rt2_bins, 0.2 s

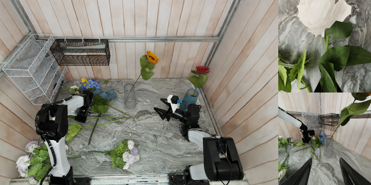R 345 -168 226, 58 82 -1, 82 -58 -1, 70. L 378 333 19, 1 41 -91, 100 -6 -1, 2. Camera -117 -42 901, 63 -2 -77, -3 -100 0

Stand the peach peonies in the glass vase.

0 128 128 128 128 128 128 63 123 120 146 128 128 128 255
